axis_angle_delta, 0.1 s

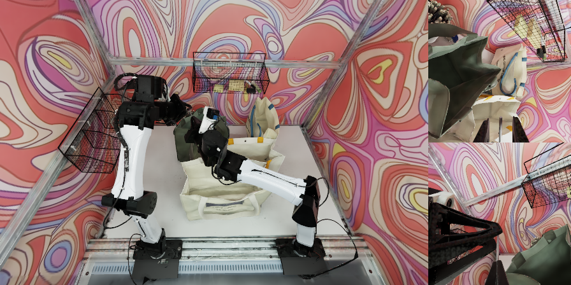R 361 145 427, 92 38 7, 36 -81 -46, 2. L 400 169 442, 66 -51 -55, 11 -66 74, 21. Camera -119 80 886, 63 -2 -78, -1 -100 1

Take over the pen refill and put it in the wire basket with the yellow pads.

right position: 0.0 0.0 0.0; gripper: 0.0
left position: -0.6 0.5 0.6; rotation: -0.07 -1.00 0.00 0.6
